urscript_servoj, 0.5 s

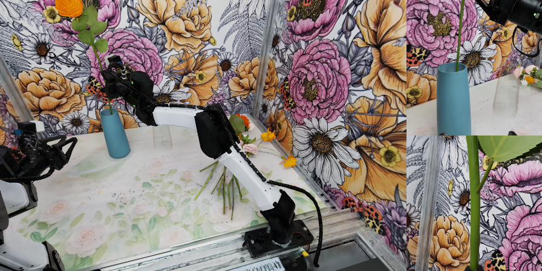R joints 42 143 130 33 0 -8, 525 165 382, 70 62 37, 62 -77 13, 4. L joints 22 75 21 61 57 -9, 338 287 243, 81 -58 7, -58 -81 3, 45. Camera -284 7 633, 80 -20 -57, -25 -97 0
servoj([0.7354, 2.4896, 2.2712, 0.5816, 0.0027, -0.1436]) # right
rq_move(243) # right
servoj([0.3845, 1.3014, 0.3733, 1.0590, 0.9976, -0.1499]) # left
rq_move(131) # left

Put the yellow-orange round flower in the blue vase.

servoj([0.7385, 2.6356, 2.3954, 0.4577, 0.0080, -0.1256]) # right
rq_move(255) # right
